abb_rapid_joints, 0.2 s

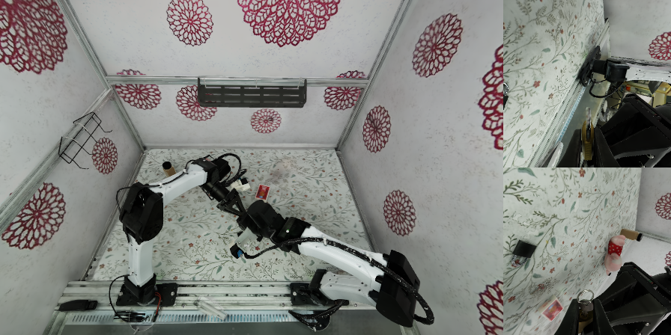R joints 55 66 46 -23 1 -95, 201 -26 180, 46 59 -66, 29 60 74, 13. L joints -33 117 95 -71 63 2, 235 -28 178, -51 -73 -46, -24 -39 89, 11. Camera -135 -57 878, 65 -1 -76, 0 -100 1
T_ROB_R: MoveAbsJ [54.7,66.0,46.0,-23.4,1.1,-95.1], vmax, fine, tool0;
T_ROB_R: g_MoveTo 12.8;
T_ROB_L: MoveAbsJ [-33.2,117.0,94.7,-71.0,63.0,1.7], vmax, fine, tool0;
T_ROB_L: g_MoveTo 11.3;

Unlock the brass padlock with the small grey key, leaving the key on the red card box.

T_ROB_R: MoveAbsJ [54.3,73.8,60.0,-41.5,0.1,-95.8], vmax, fine, tool0;
T_ROB_R: g_MoveTo 0.0;
T_ROB_L: MoveAbsJ [-37.2,114.2,100.1,-73.3,48.0,-4.8], vmax, fine, tool0;
T_ROB_L: g_MoveTo 0.0;
